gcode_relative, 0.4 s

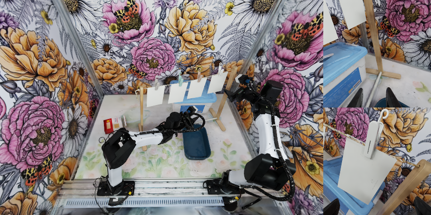R 408 -330 405, 88 45 -13, 45 -76 46, 94. L 326 -150 245, 55 -83 -9, -83 -54 -10, 31. Camera -156 55 882, 65 -1 -76, -1 -100 0

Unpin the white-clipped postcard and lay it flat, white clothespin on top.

T1 G91 G1 X-7.9 Y7.5 Z31.1 A-2.7 B-1.9 C12.1 S94.9
T2 G91 G1 X29.8 Y-35.0 Z27.0 A-3.3 B-3.3 C-0.2 S30.0
